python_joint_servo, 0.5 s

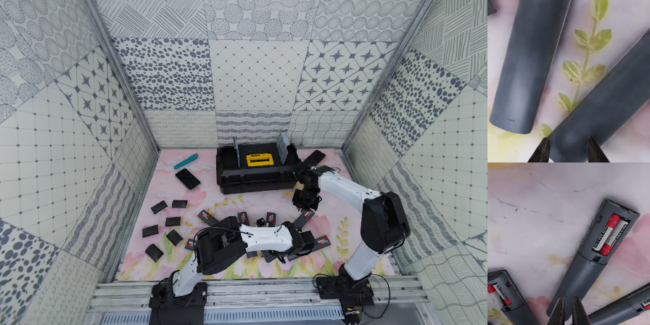R joints 20 99 72 -63 -1 46, 288 -193 84, -2 3 -100, -45 -89 -2, 5. L joints -76 121 88 -66 -20 -105, 143 -29 37, 27 22 -94, 47 -88 -7, 30. Camera -112 91 877, 65 -4 -76, -4 -100 2
right.servo_j([0.341, 1.727, 1.258, -1.094, -0.022, 0.805])
right.gripper.move(0.005)
left.servo_j([-1.331, 2.110, 1.529, -1.147, -0.357, -1.831])
left.gripper.move(0.030)

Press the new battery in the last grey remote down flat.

right.servo_j([0.677, 1.870, 1.400, -1.081, -0.024, 1.279])
left.servo_j([-1.339, 2.053, 1.485, -1.089, -0.398, -1.873])
left.gripper.move(0.028)
